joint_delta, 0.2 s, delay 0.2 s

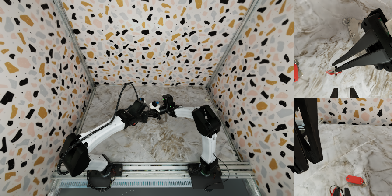R joints 29 118 69 13 -70 -30, 323 55 132, -21 96 -20, 98 20 -6, 7. L joints -41 78 59 -32 -5 -29, 289 73 176, 54 -36 -76, -26 -93 26, 15. Camera -144 77 874, 64 -3 -76, -1 -100 3

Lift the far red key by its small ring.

R498507490550468522496 L501514497511493495499
